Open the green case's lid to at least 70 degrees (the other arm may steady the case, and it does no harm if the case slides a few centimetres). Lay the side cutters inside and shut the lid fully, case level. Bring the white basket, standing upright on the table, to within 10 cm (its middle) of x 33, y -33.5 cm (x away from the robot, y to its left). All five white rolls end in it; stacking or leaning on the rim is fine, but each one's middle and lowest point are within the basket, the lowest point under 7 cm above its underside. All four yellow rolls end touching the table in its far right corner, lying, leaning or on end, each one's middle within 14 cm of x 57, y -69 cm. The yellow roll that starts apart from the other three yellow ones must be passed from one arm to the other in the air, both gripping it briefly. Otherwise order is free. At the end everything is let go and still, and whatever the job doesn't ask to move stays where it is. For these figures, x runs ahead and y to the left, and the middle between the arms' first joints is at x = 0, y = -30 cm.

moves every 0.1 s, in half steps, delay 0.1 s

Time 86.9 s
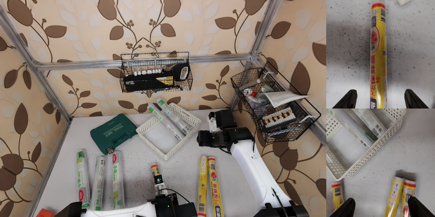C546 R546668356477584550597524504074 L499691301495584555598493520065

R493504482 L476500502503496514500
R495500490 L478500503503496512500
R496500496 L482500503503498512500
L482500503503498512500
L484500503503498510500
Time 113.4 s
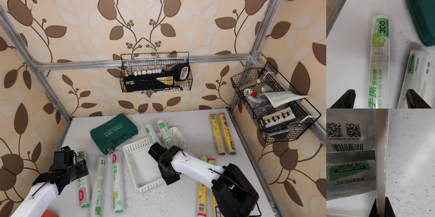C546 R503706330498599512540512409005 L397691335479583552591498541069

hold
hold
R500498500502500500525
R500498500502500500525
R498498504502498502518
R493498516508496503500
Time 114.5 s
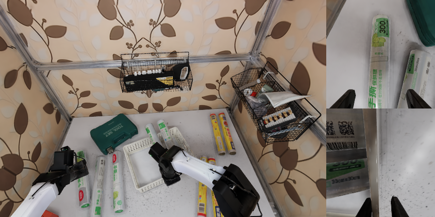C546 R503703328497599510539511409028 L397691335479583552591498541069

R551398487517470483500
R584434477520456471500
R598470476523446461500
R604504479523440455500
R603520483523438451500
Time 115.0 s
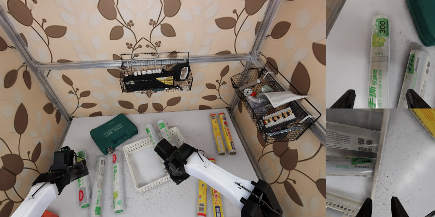C546 R513689326500597523557519420028 L397691335479583552591498541069

R597516492527436454500
R592508500529436456500
R588504506531436458537
R588502508533436460537
R577502511529442462519
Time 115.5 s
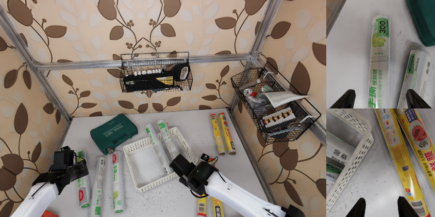C546 R534692319512591541588509454064 L397691335479583552591498541069

R565500512526448466500
R543498517522458471500
R533502516516468477500
R517500515511480483500
R507500516507488488500
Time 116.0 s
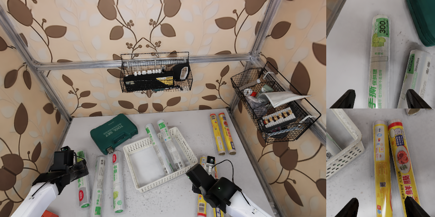C546 R544692318512584553597501476065 L397691335479583552591498541069

R501500514505494492500
R499502512504498494500
R501502512
R501502512
R499504508
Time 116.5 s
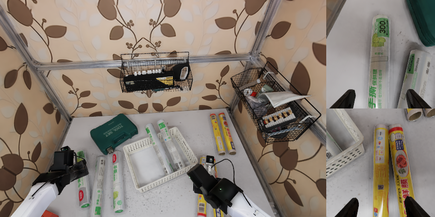C546 R544692319512582555598499480065 L397691335479583552591498541069

R500504506
R500504502
hold
hold
hold
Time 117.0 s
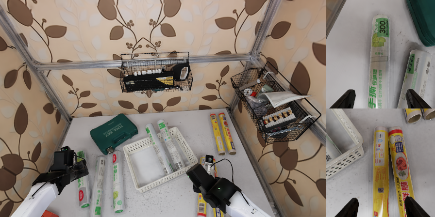C546 R544692320514582556598498479065 L397691335479583552591498541069

hold
R501528508488500503487
R503558516476500506487
R501582520469498508492
R489590517471494512500
R477574511483490515500
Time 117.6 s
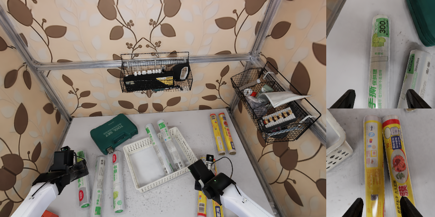C546 R548704322518589543597492476052 L397691335479583552591498541069

R475562510493490514500
R475548508501492512500
R479540509501494510500
R483534509503496510500
R483530509501496510500
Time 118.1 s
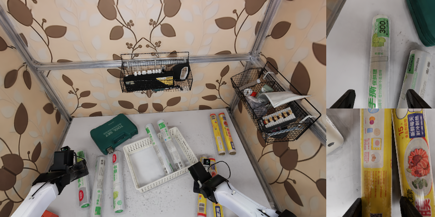C546 R547714322515590540598494479052 L397691335479583552591498541069

R486520507501498508500
R486510507501498508500
R488502505501498508500
R490502501500498506500
R490502497498498506500
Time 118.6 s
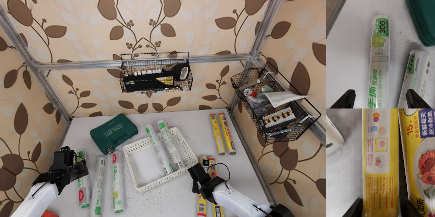C546 R546717324513590542598496479052 L397691335479583552591498541069

R492502497498498506500
R492502497498498504500
R494500498
hold
hold
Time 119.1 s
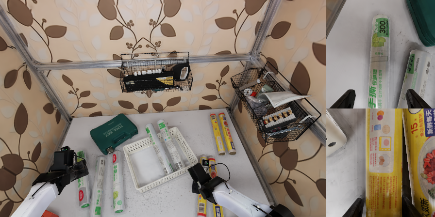C546 R545718324511590541598498479052 L397691335479583552591498541069

hold
hold
R502500500500500500475
R502500500498500500475
R500500500500500500487
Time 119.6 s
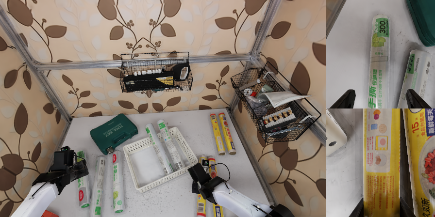C546 R545718324510591541598498480038 L397691335479583552591498541069

R500500500500500500489
R500500500500500500489
R500500500500500500489
R500468500
R500436500
R501388510
R502352526
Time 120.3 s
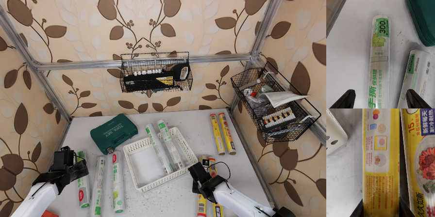C546 R545714323511591540598497480039 L397691335479583552591498541069

R520376567500496500490
R536418595496492498490
R546466619492488495490
R537486633494480496490
R528486648500476500490
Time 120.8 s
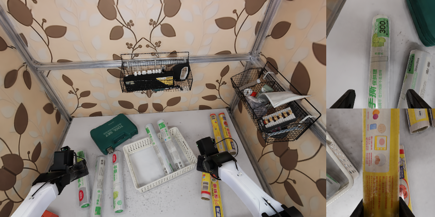C546 R552696343511592537598497478039 L397691335479583552591498541069

R525480664508476503490
R525482670512478503490
R527490670512480501490
R529498666510480501490
R531504664510482501490
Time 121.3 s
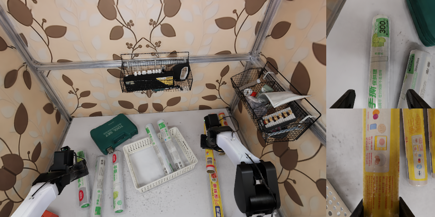C546 R559697374507592538599497488039 L397691335479583552591498541069

R532510656508482503490
R530516646506484502490
R520538616504486502490
R512556587502488500490
R501566546500492502490
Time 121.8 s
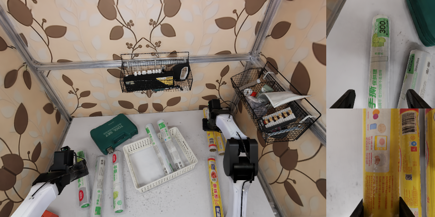C546 R566705401504591540600498494039 L397691335479583552591498541069

R498560532502494502490
R498542526506496502490
R498534524510498501490
R501526518508498501490
R501520514
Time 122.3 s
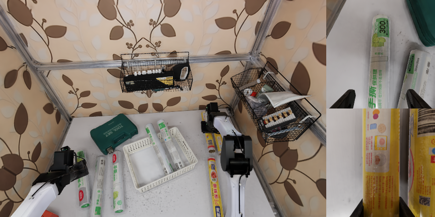C546 R565713403503592539600498497039 L397691335479583552591498541069

R501510516
R501506516
R501508514
R499508510
R500506506
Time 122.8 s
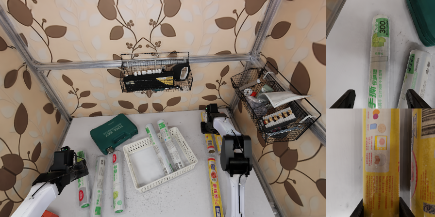C546 R565715404503591541600498497039 L397691335479583552591498541069

hold
hold
hold
hold
hold
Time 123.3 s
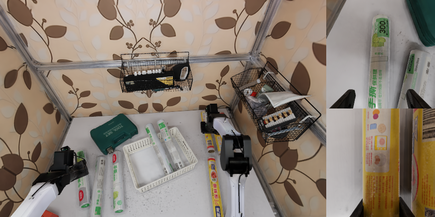C546 R565715405503591542600498497039 L397691335479583552591498541069

R500500498498500500514
R500500498498500500512
R500500498498502500509
hold
hold
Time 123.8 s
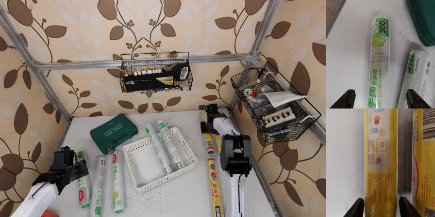C546 R565715405503591542600498497050 L397691335479583552591498541069

hold
R499470486
R500440472
R496404442
R493364417508500501500
R490368381514502501500
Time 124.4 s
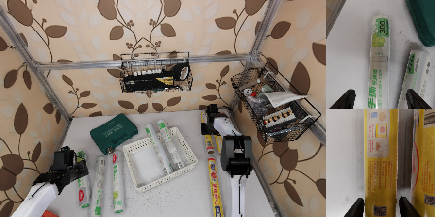C546 R565711397502593537600498497050 L397691335479583552591498541069

R487394363518502499500
R486438351518502499516
R483462357518502499516
R481466364522502499508
R481460368526502498500
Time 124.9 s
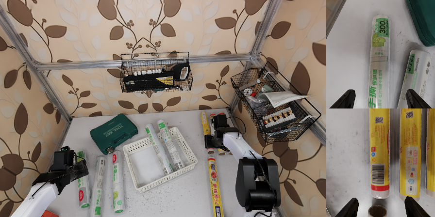C546 R564700364502592540600499497065 L397691335479583552591498541069

R483456371528504498500
R485460369526504498500
R485468367522504497500
R487476359518506497500
R491486365512506499500
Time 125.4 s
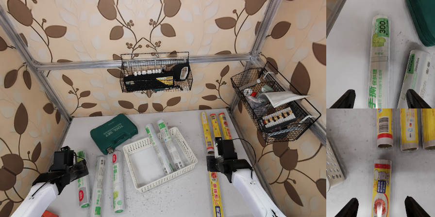C546 R560694339502585552600499497065 L397691335479583552591498541069

R496494375506506498500
R500504404500508498500
R503512424496506496500
R507516450496506496500
R510516471496506496500
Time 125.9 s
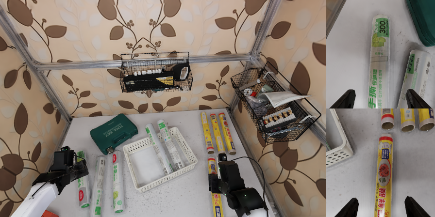C546 R558691320502581558600500497065 L397691335479583552591498541069

R509512485498506498500
R505508490
R505506492
R504506494
R504502496
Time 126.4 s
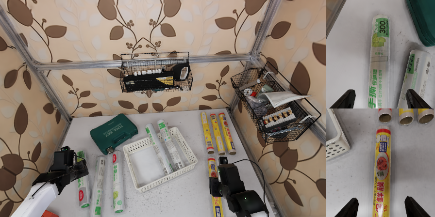C546 R558692318504583556600499495065 L397691335479583552591498541069

hold
hold
hold
hold
hold
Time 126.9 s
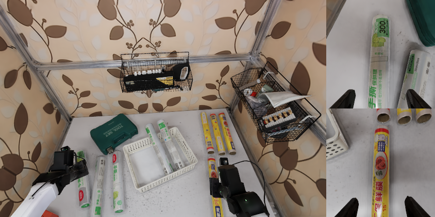C546 R559692317505582557600499494065 L397691335479583552591498541069

hold
R501528510488500501495
R503556520476502500495
R502588528472502502500
R502604530474500504500
R498588526490498505500
R494566528504496506500
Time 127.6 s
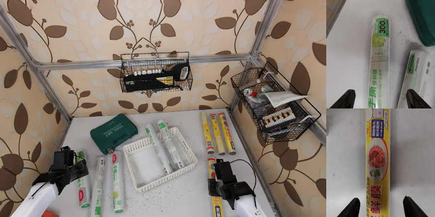C546 R560708318508592539600496491061 L397691335479583552591498541069

R490544529512496507500
R492536528512496505500
R494518524510496505500
R497504522508496505500
R497496518506498504500
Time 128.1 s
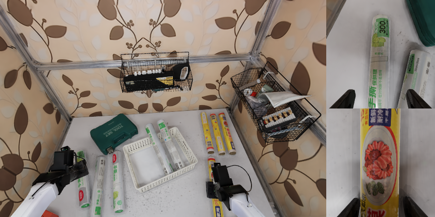C546 R560718320506591540600497492061 L397691335479583552591498541069

R497498512
R495498508
R496500506
R498498506
R498498506
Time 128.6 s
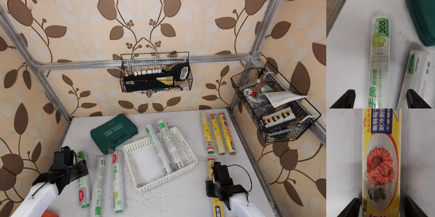C546 R560718320505591541600498492061 L397691335479583552591498541069

R500496506
R500496504
R500496504
R500496504
R500496504
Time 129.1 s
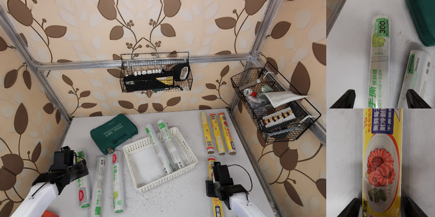C546 R560718321504591541600499493061 L397691335479583552591498541069

R500496504
R500496504
R500496504
hold
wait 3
R500500498500500500466
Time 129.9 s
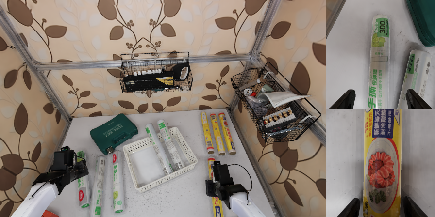C546 R559718321504591541600499493061 L397691335479583552591498541069

R500500498500500500466
R500500498500500500482
R500500498500500500488
R500500498500500500488
R500500500500500500488
R500468500
R500438500
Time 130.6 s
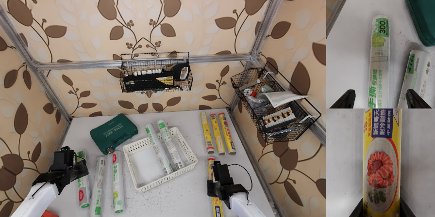C546 R560717321504591541600499493040 L397691335479583552591498541069

R499392510
R499366518
R495396552
R493436582490498499490
R491484610486498499490
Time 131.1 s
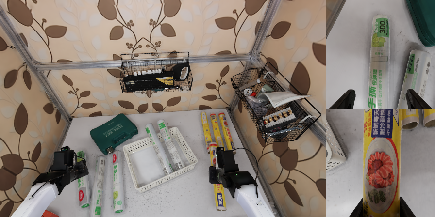C546 R558692333504588547600500493040 L397691335479583552591498541069

R488504627488496499490
R487498641
R485490659506496500490
R485496663508496501490
R487506662506496500490
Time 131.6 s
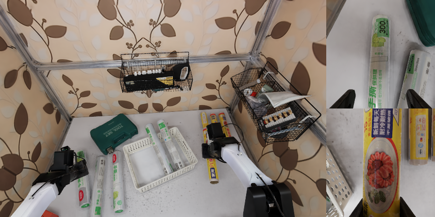C546 R555694361504592540600498495040 L397691335479583552591498541069

R488516658
R488522656
R488530646
R491536634
R495558600494498502490
